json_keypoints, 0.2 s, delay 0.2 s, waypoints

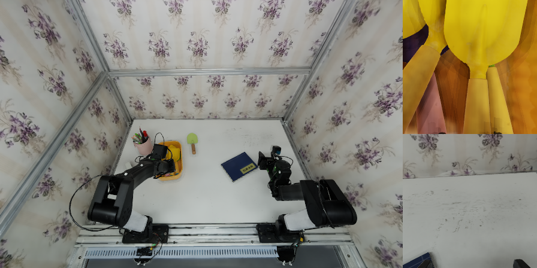R 362 -300 122, 97 -2 -22, -3 -100 -5, 59. L 319 226 52, 43 -18 -88, 12 -96 26, 33. Camera -129 47 877, 64 0 -76, 0 -100 -1
{"right": {"points": [245.1, -298.3, 148.8, 363.1, -260.8, 123.8, 360.9, -339.5, 119.8]}, "left": {"points": [267.7, 247.8, 158.4, 322.6, 200.5, 59.1, 316.1, 251.1, 45.5]}}

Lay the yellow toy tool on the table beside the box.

{"right": {"points": [244.9, -298.2, 148.6, 362.9, -260.3, 123.5, 360.7, -340.0, 119.6]}, "left": {"points": [271.3, 240.4, 144.1, 328.2, 192.3, 46.5, 321.8, 242.8, 32.2]}}
